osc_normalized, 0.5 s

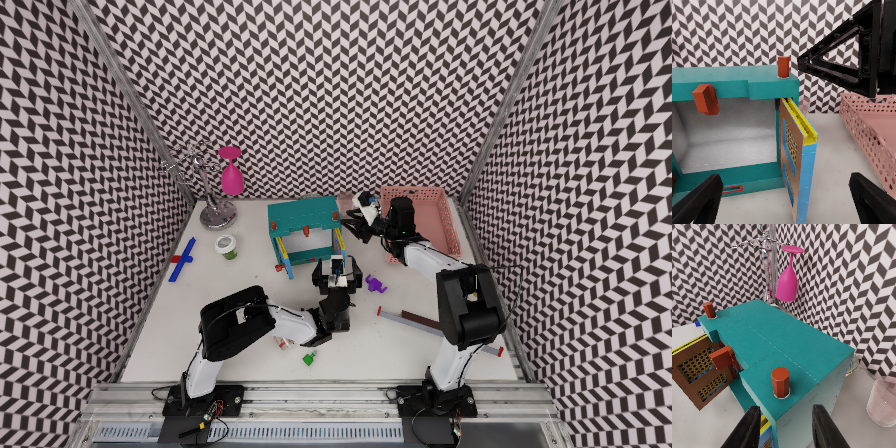R 447 -78 222, 48 85 -20, 87 -49 -1, 36. L 332 -46 155, 100 4 -1, 4 -100 0, 89. Camera -119 -55 878, 64 1 -77, 0 -100 -1

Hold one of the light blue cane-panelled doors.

[-0.001, 0.002, 0.003, -0.001, 0.004, 0.001, 0.24, -0.001, 0.001, 0.003, 0.000, 0.000, 0.000, -0.88]
